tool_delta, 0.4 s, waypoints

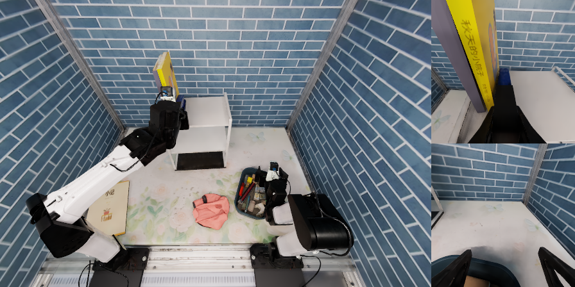R 274 688 408, 19 19 96, 98 -13 -17, 93. L -144 388 485, -3 23 97, 100 -3 4, 28. Camera 802, 1 77 64, 100 -1 0

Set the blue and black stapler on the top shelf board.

R500500500500500500500 L490480506504497504472
